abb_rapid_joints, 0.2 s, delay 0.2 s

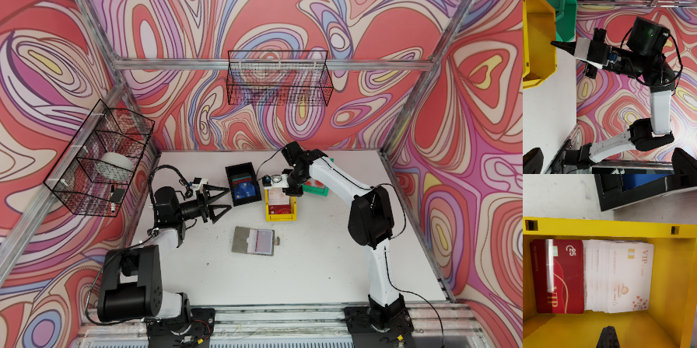R joints 29 127 114 -60 -8 -65, 429 -40 99, 20 27 -94, 97 5 22, 0. L joints 5 82 31 43 76 -83, 313 170 213, 34 -94 -4, 2 -3 100, 90. Camera -130 61 878, 64 -1 -77, -1 -100 0
T_ROB_R: MoveAbsJ [29.0,127.3,114.0,-60.2,-7.7,-64.9], vmax, fine, tool0;
T_ROB_R: g_MoveTo 0.0;
T_ROB_L: MoveAbsJ [4.7,81.9,31.4,42.7,76.3,-83.2], vmax, fine, tool0;
T_ROB_L: g_MoveTo 90.2;

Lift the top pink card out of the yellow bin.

T_ROB_R: MoveAbsJ [27.9,129.2,116.2,-58.2,-9.3,-66.0], vmax, fine, tool0;
T_ROB_L: MoveAbsJ [4.7,81.9,31.3,42.7,76.3,-83.2], vmax, fine, tool0;
T_ROB_L: g_MoveTo 91.0;
